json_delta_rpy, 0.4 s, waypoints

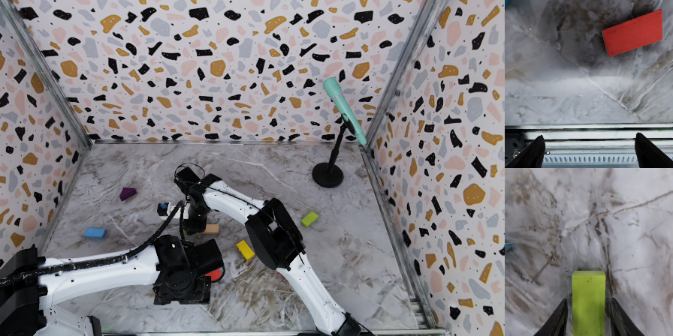R 350 107 24, 1 34 -94, 100 -1 1, 41. L 110 81 88, 0 1 -100, 1 -100 -1, 82. Camera -129 -63 897, 64 -3 -77, -2 -100 3

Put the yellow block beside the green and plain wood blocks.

{"right": {"position": {"x": -1.4, "y": -3.5, "z": 40.0}, "rotation": {"roll": 1.0, "pitch": -0.2, "yaw": 0.0}}, "left": {"position": {"x": -0.1, "y": -0.1, "z": -0.2}, "rotation": {"roll": 0.0, "pitch": 0.1, "yaw": 0.0}, "grip": 0.89}}
